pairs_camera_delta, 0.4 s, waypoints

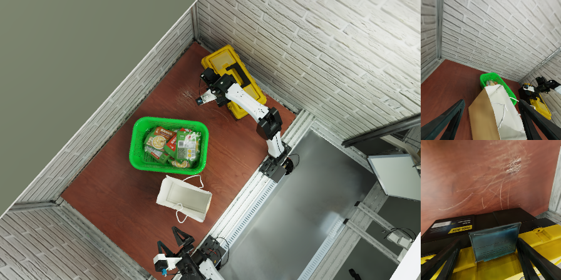R 33 -232 1352, -6 -6 100, -48 -87 -9, 88. L -155 354 1004, -60 -72 34, 63 -69 -36, 88. Camera 1443, 0 -17 -98

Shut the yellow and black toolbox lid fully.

R: position x=+0 y=+0 z=+1 rotation rx=-0.1 ry=+0.4 rz=-0.1 grip=-19 | L: position x=+0 y=+0 z=+0
